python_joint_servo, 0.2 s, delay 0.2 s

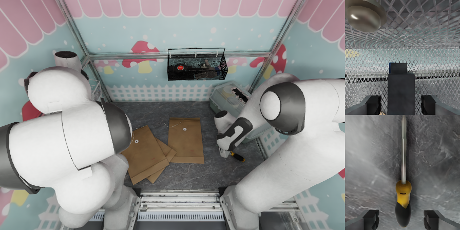R joints 24 5 -20 -164 -36 143 29, 267 -330 61, -29 -40 -87, 80 -59 0, 50. L joints 59 -24 -33 -141 4 128 -18, 399 530 344, 0 30 -95, 100 -2 -1, 43. Camera -127 37 887, 63 0 -78, 0 -100 -1
right.servo_j([0.412, 0.085, -0.357, -2.862, -0.632, 2.493, 0.499])
right.gripper.move(0.050)
left.servo_j([1.028, -0.420, -0.573, -2.454, 0.064, 2.239, -0.310])
left.gripper.move(0.043)

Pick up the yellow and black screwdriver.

right.servo_j([0.404, 0.285, -0.400, -2.828, -0.719, 2.654, 0.561])
right.gripper.move(0.052)
left.servo_j([1.007, -0.466, -0.559, -2.407, 0.040, 2.144, -0.291])
